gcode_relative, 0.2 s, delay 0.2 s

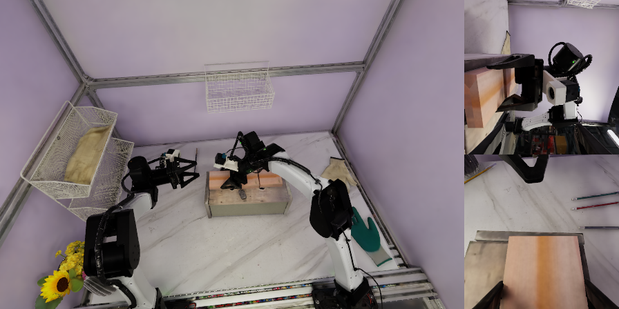R 412 64 163, 1 77 -64, 100 -2 -1, 72. L 408 166 241, 18 -98 -1, 3 -1 100, 61. Camera -50 55 882, 63 -4 -78, -8 -100 -2

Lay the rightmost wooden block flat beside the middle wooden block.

T1 G91 G1 X0.0 Y0.0 Z0.3 A0.0 B0.0 C0.0 S37.0
T2 G91 G1 X0.0 Y0.0 Z0.0 A0.0 B0.1 C0.1 S61.8
